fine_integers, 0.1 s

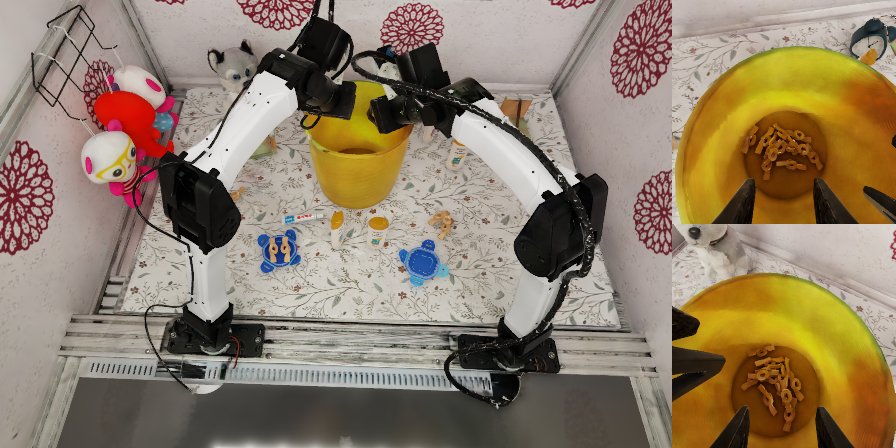R 429 -23 251, 59 41 -69, 54 -84 -5, 42. L 438 63 253, 54 -27 -80, -27 -95 14, 39. Camera -190 34 873, 49 3 -87, 5 -100 -1
42897,-2279,25073,-25730,-7223,-10748,4185,43814,6335,25337,27729,-3172,8842,3909

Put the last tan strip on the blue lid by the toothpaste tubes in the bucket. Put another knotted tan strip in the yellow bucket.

42526,-2996,26090,-25738,-7289,-10963,4214,43695,7337,26531,27699,-3249,9204,3998
